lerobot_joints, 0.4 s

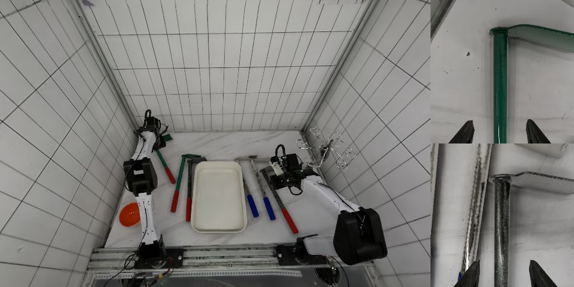R joints 9 79 50 -35 -4 -7, 310 -246 90, 41 12 -90, 29 -96 0, 46. L joints 7 138 128 -59 -10 -22, 547 402 86, 34 21 -92, 52 -85 -1, 50. Camera -106 59 896, 64 -1 -77, -2 -100 -1
{"right_j1.pos": 8.8, "right_j2.pos": 79.0, "right_j3.pos": 49.8, "right_j4.pos": -35.5, "right_j5.pos": -4.0, "right_j6.pos": -7.4, "right_grip.pos": 50, "left_j1.pos": 6.8, "left_j2.pos": 138.5, "left_j3.pos": 128.3, "left_j4.pos": -58.6, "left_j5.pos": -10.1, "left_j6.pos": -22.5, "left_grip.pos": 54}

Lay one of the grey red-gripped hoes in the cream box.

{"right_j1.pos": 10.3, "right_j2.pos": 83.4, "right_j3.pos": 40.7, "right_j4.pos": -19.3, "right_j5.pos": -2.8, "right_j6.pos": -5.0, "right_grip.pos": 45, "left_j1.pos": 6.8, "left_j2.pos": 138.5, "left_j3.pos": 128.3, "left_j4.pos": -58.6, "left_j5.pos": -10.1, "left_j6.pos": -22.5, "left_grip.pos": 54}
